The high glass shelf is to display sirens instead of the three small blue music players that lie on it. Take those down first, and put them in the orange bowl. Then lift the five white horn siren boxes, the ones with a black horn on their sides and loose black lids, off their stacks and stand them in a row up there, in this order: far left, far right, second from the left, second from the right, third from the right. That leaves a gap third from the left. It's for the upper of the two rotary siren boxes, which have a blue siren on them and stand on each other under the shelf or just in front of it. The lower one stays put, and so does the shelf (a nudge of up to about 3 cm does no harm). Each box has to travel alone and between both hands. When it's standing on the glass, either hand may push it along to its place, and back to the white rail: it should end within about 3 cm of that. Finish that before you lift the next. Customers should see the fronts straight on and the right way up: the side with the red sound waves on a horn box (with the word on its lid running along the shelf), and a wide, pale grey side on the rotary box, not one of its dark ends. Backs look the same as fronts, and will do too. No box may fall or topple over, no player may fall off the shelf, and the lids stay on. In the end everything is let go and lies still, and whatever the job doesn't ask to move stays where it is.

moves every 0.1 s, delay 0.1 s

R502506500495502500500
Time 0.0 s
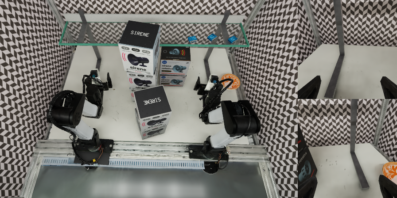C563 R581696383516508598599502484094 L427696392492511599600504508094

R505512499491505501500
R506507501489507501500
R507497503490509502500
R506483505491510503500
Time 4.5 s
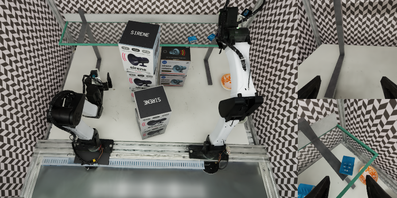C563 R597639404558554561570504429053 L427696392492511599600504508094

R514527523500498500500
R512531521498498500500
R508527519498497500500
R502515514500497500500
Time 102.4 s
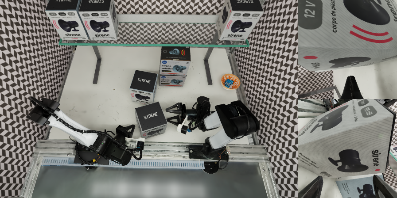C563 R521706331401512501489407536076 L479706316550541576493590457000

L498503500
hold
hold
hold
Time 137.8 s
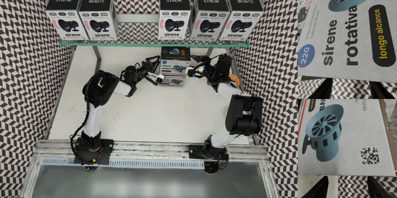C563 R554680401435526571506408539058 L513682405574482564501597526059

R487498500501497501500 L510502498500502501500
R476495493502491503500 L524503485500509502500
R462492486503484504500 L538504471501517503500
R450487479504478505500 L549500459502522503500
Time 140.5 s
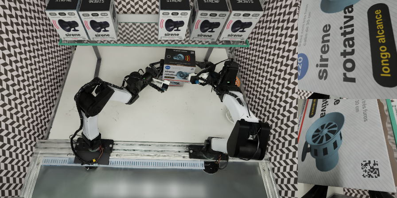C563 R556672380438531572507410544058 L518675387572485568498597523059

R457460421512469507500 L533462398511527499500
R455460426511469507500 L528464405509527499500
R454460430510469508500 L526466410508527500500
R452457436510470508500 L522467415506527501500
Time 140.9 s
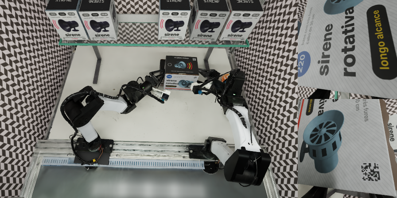C563 R555666366439530573505409542058 L517669371574485566498597525059

R450454440510471508500 L518468420505527502500
R446447446510471508500 L512467427504527503500
R444440452511473507500 L509464432504527503500
R441429461512474507500 L505459438504528502500
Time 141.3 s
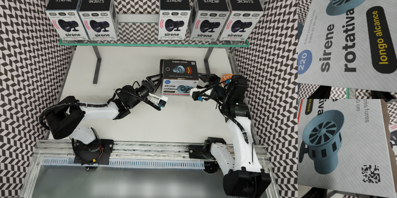C563 R550660357437529572505409542058 L512661361575487565496597524059

R439424466513474508500 L502458442503528502500
R433418472512474509500 L498453450503529502500
R429413478512474510500 L495448457503530502500
R426409484512476511500 L493443465503530501500
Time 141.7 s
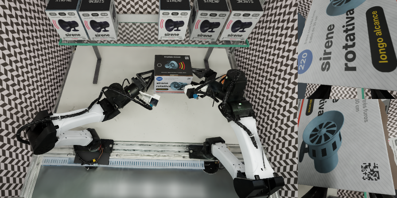C563 R538644355433528569503408540058 L500646359573485566497597525059

R425411487512476512500 L494443466504531501500
R424417491511478512500 L495445468504532502500
R424422494509479511500 L496446470505532502500
R425428498509480511500 L498448473506532502500
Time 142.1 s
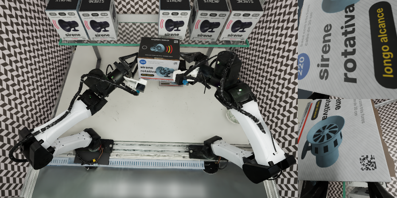C563 R522624360428523565505408538058 L484627366569480570499596528059

R426433499509481511500 L500450474508531502500
R430443501509481511500 L507456475509531502500
R433452503508482510500 L512458475510531502500
R437460503508482510500 L520465477511532503500
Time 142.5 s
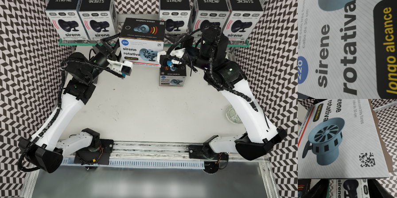C563 R510613367427521564507408538058 L472615375564478573500596529059

R438464503509481510500 L524468477512531504500
R441468504510480509500 L529471478513531504500
R442470504511479509500 L533473478515530504500
R445474505512477508500 L538476478516530504500
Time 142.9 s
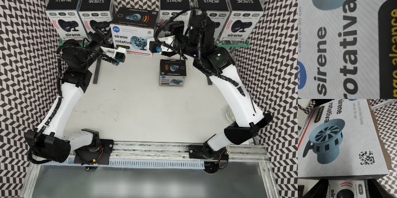C563 R501610379428522565508409540058 L464612389559479578501597525059

R448477506513476508500 L543479477517530505500
R450479507514475508500 L548482477517529506500
R450478505516473508500 L551482477519529507500
R450479501517472509500 L554484475519529506500
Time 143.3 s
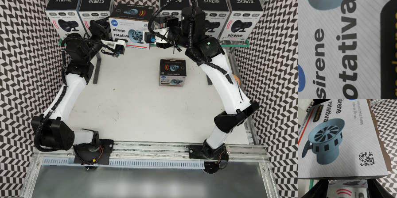C563 R500615392430526566506410542058 L462618400556481580501598522059

R449480497518471509500 L556485473519528506500
R448476491519471510500 L557484468520527506500
R446470487521470511500 L557481465521527505500
R445469479521470512500 L557480459522527504500
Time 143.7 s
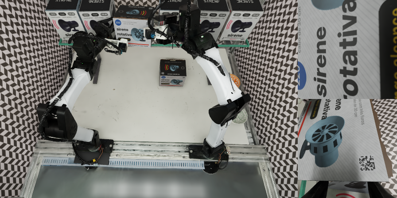C563 R501622402431529567504410544058 L463625408555483582500598520059

R445470472521470513500 L558483455522527504500
R445478467520471512500 L559490452520527504500
R446484464518471512500 L561497452518528504500
R448483460516472511500 L563496453516529504500
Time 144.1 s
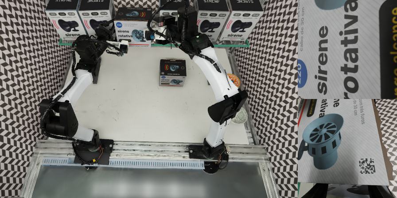C563 R501628406431527567503409541058 L462630410552480583498597524059

R449483458513472510500 L563498455513530504500
R454502465505476506500 L558512464505527504500
R458521472499480503500 L553527473498524504500
R472522482497486501500 L539525482496518504500
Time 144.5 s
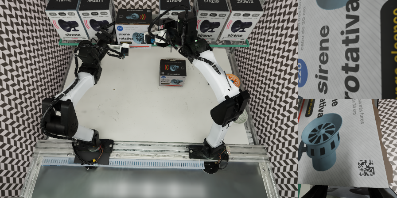C563 R501629405430524567504407537058 L462631409550475583499595530059

R485522492496491499500 L526522491494512503500
R497513499497495499500 L514514494495509502500
R510506505498499499500 L501507498495505501500
R511505500 L499506494496505501500
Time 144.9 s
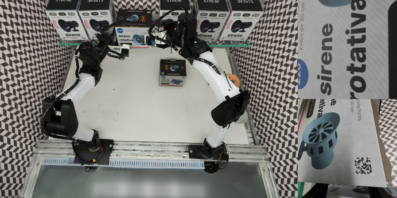C563 R501630405429524566503407538058 L462632409550475583498596529059

R512504496 L497504489496505501500
R509502495 L499501489497504500500
R508501496 L500499488499504500500
R508496498 L501498489499504499500
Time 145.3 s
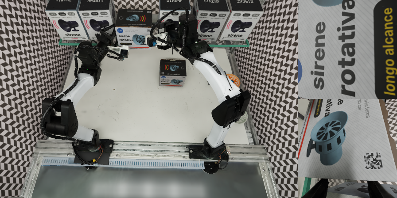C563 R502633404428527564502409541058 L461634409552479583497597526059

R508495498 L501498489500503499500
R508496498 L501498489500503499500
R508495499 L501498490500503499500
R507495499 L501497491
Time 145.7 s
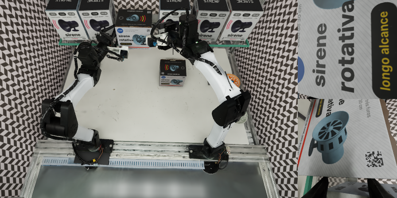C563 R503632404429527565502409540058 L461634407552479583498597526059

R504496500 L501497494
L501498497
hold
hold
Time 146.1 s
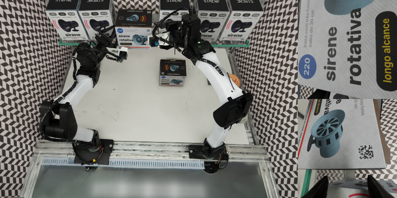C563 R504631404429526565502408539058 L461633406554479582499597526059

hold
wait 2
R504499498500502500500 L495502498495498494500
R508499495500504501500 L490504496491496489500
R516497489500507501500 L484505488486493482500
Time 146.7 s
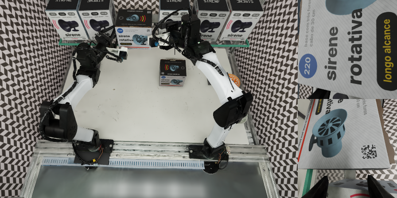C563 R504633403429528565501408540058 L461634405553479582502597523059

R523492484500509501500 L480506483483490477500
R531488480501511502500 L477505477482487472500
R537488479501513503500 L477506473481485468500
R540492480500514503500 L480508475481484466500
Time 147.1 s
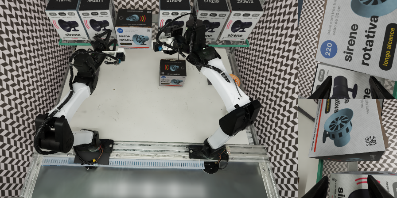C563 R512632395434528570504408540058 L457633396543481588524597509059

R541495482500515503500 L483509479480484464500
R540497484500515503500 L490511487480484463500
R541499484500515503500 L495515493479484463500
R541499485500515503500 L501517498479484463530
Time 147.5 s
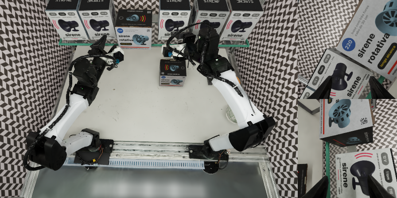C563 R523631388441526576510408539058 L458632387532483593551586498059

R541499485500515503500 L504515500480484463530
R541500484500515504500 L507509501482483463517
R540502483499515504500 L510504503483483462500
R540503483499515503500 L514506505484483463500
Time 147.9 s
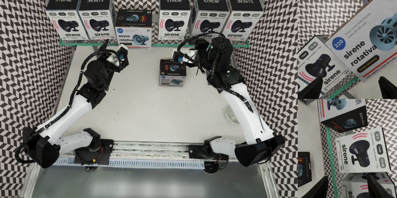C563 R537630380452523585518408535058 L466635385520497598580558486088

R540503483499515503500 L517508505484483463500
R540507483498514503500 L519509504486484466500
R539509484498514503500 L521508504487485468500
R533509486498513503500 L518506505490486473500
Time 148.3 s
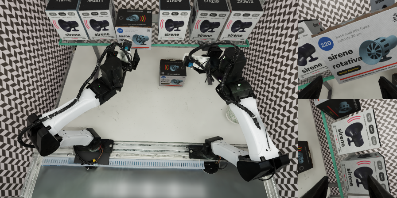C563 R549629373463519591525408530058 L476637385512508599596525487088

R528509488498511502500 L517504506491488477500
R522508492497509502500 L515502508494491483500
R519508495497508502500 L514500509496494487500
R512508499497506502500 L509501520497495492500
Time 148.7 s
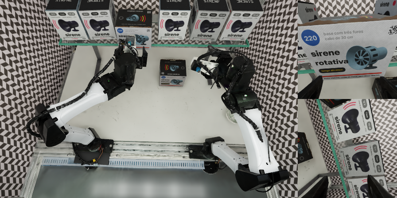C563 R556629369470517594528408526058 L483637387508514599600504491088

R508509501496505501500 L505501532498496496500
R505508502496504501500 L502501544499496499500
R504507503497503501500 L499502552500496501500
R504506503497503501500 L500501551500497502500
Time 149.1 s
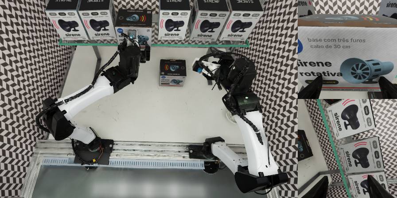C563 R557630368472518594529408526058 L484637397505516599600499495088

R503505503497503501500 L500501551500498502500
R503504503497503501500 L501499541
R502504502 L502498531
R501501501 L502498518501499503500
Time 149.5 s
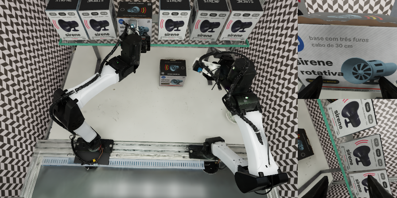C563 R558631368474519595530409527058 L484638410504516599600498496088

L501499511501499503500
R499498500 L500500509501499503500
R499497500 L500500508501498503500
R499496500 L500500508501498503500
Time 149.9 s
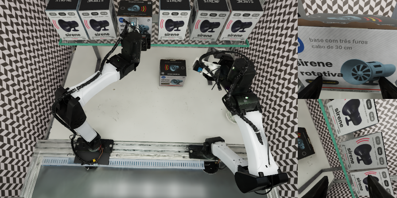C563 R559632368475520595531409527058 L484637410504516599600498496088

R500496500 L500500508501498503500
R499496500 L500500507501498503500
R500496500 L499500506501499503500
R499497500 L499500503
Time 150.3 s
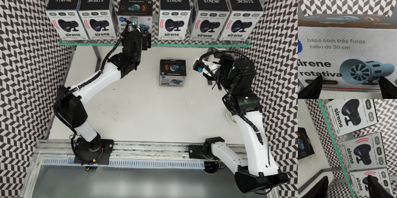C563 R559631368475520595531409527058 L485637412504516599600500496088

L499500502
hold
hold
hold
